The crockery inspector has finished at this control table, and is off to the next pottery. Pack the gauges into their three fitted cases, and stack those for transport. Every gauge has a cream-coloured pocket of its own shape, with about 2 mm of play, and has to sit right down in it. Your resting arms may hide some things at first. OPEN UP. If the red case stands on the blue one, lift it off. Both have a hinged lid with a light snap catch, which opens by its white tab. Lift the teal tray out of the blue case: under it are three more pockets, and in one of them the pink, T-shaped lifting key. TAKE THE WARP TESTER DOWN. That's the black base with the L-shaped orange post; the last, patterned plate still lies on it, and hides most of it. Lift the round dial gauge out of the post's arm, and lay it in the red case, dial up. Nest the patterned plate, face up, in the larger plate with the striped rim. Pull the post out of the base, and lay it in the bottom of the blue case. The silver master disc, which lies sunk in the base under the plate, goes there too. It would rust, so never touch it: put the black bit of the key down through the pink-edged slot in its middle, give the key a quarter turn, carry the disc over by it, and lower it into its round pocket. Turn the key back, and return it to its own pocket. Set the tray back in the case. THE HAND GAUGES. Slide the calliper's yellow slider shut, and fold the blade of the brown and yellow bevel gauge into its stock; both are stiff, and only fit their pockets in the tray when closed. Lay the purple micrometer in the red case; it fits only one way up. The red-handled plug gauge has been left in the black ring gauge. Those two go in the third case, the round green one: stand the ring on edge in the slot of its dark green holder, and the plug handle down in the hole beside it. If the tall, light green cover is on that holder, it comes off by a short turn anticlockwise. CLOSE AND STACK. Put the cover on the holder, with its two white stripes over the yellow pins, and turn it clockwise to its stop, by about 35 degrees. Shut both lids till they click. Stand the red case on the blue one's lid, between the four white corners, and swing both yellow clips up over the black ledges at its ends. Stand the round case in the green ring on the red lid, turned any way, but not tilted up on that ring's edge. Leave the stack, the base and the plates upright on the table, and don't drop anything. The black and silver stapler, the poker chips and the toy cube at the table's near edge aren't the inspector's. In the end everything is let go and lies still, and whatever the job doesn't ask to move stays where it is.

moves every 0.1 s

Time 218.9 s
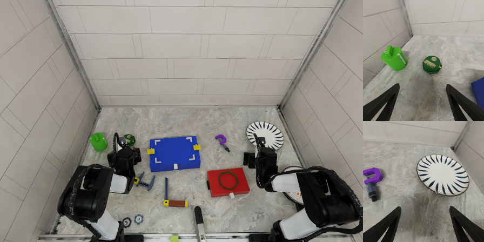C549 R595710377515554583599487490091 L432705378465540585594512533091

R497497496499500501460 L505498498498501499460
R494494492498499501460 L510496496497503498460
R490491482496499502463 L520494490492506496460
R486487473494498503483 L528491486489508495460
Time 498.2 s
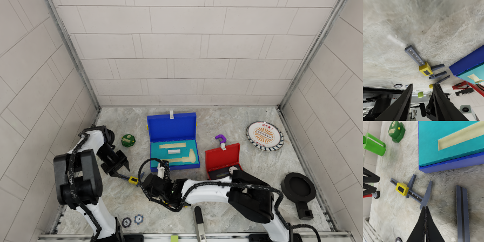C549 R470715337456574550588548507000 L440707347534593486569486571039

L508512501489472500500
L508512501490474500500
L507511500490475500500
L506508501492479501500
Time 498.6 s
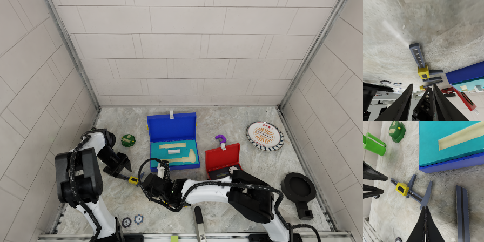C549 R470715337455574550588548507000 L442710347538591486549493587039

L505508500493483501500
L505508498493485501500
L505508496493488500500
L504506497495492500500
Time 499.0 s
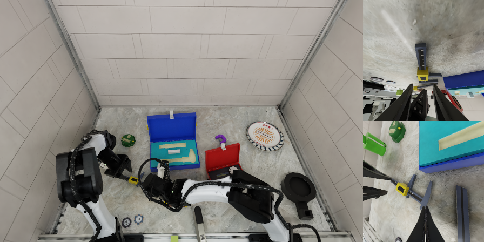C549 R470715337455574550588548507000 L443712346540591487535498594039

L503503498497496500500
L502502498498498501500
L501501498
L501501498
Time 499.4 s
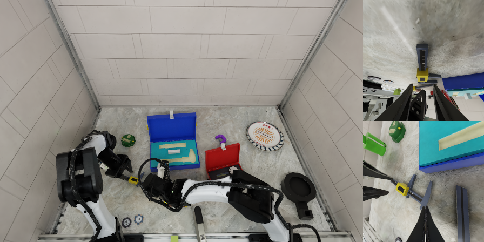C549 R470715337455574550588548507000 L443712347540591487532499595039

L501501498
L501501498
L501501498
L500501498
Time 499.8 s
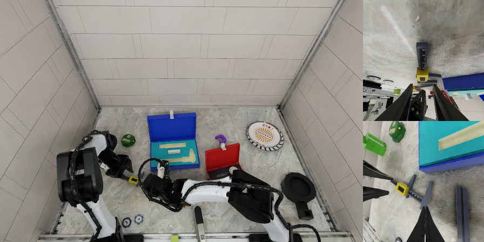C549 R470715337455574550588548507000 L444712346540591487532500595039

L499501498
L499501498
L499501498
hold
hold
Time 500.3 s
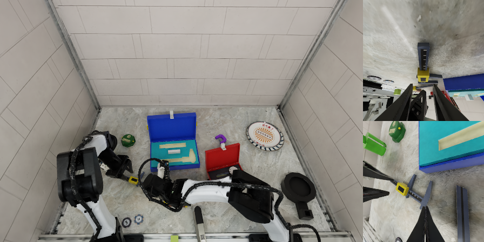C549 R470715337455574550588548507000 L443713346540591486532500595039

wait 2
R500505502 L502505502
R499508504500501501500 L504510503501499500500
R499511505 L505513504
R500509505 L504510506
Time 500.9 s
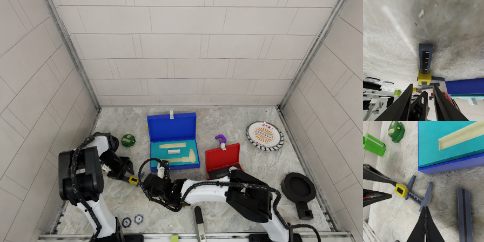C549 R470716339455574550587548507000 L445715345539591484533502594039

R501509502 L503507506503499500500
R502509500 L503506505
R503512499 L504506502502500500500
R504515499499500498500 L505506501501500499500
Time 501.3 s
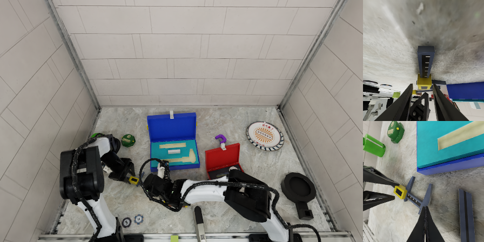C549 R469718339455573551587549507000 L446718345539591485533502594039

R505516498 L505506502
R504512499 L504505502
R504508499 L503503503
R503506499 L502501505
